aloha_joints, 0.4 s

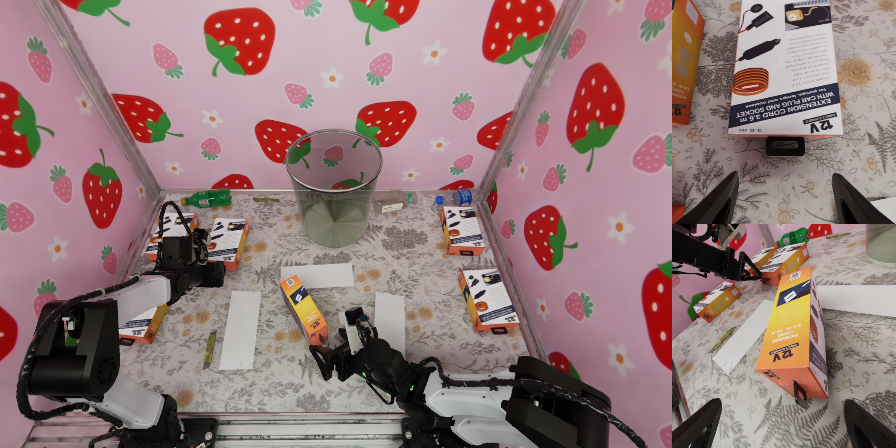R joints 60 68 8 37 9 31, 176 -44 98, 58 72 -38, 58 -69 -43, 94. L joints -1 92 46 -4 3 2, 392 290 67, 63 -7 -78, -8 -100 2, 72. Camera -116 -57 885, 63 0 -77, -1 -100 0
[-0.013, 1.610, 0.795, -0.078, 0.056, 0.043, 0.76, 1.051, 1.183, 0.133, 0.649, 0.152, 0.545, 0.99]

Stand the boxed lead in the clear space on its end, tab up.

[-0.021, 1.581, 0.778, -0.072, 0.035, 0.043, 0.76, 1.307, 1.409, 0.157, 0.809, 0.667, 0.311, 1.00]
